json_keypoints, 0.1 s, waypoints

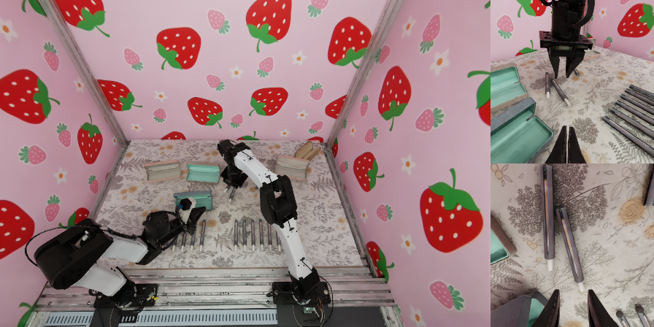R 412 -58 77, 10 6 -99, -50 -86 -10, 29. L 269 60 117, 67 -72 -18, -73 -69 1, 3. Camera -148 -78 893, 65 -3 -76, -2 -100 3
{"right": {"points": [400.8, -65.4, 196.0, 424.4, -37.1, 79.3, 400.2, -79.0, 74.4]}, "left": {"points": [188.6, 146.4, 138.3, 261.0, 52.4, 116.8, 277.7, 68.1, 116.5]}}

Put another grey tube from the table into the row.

{"right": {"points": [415.6, -56.2, 158.9, 424.6, -32.5, 39.1, 407.6, -78.4, 38.8]}, "left": {"points": [189.1, 146.5, 138.0, 260.5, 51.9, 116.0, 277.7, 67.8, 115.8]}}
